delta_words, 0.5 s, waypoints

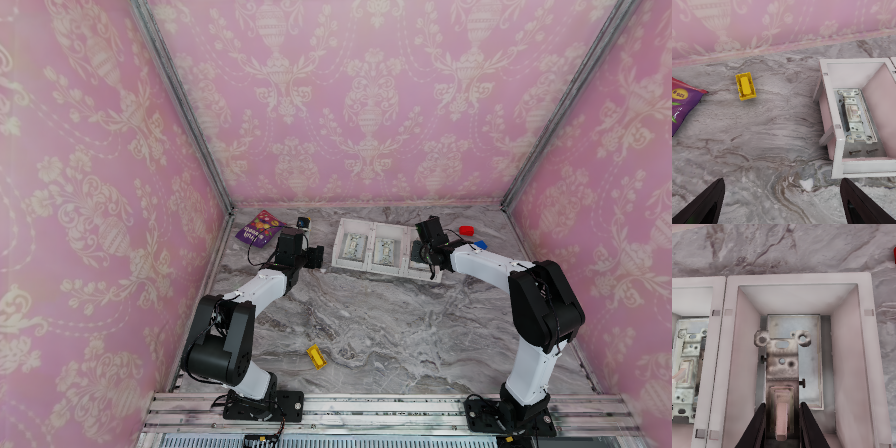R 265 808 569, 5 79 61, 98 7 -17, 22. L -112 757 559, 18 59 79, 97 0 -22, 80. Camera 897, -2 76 65, 100 3 0

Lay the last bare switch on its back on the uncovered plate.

R right 6 down 10 away 7 cw 1 tipright 1 close 22 L right 0 tipaway 0
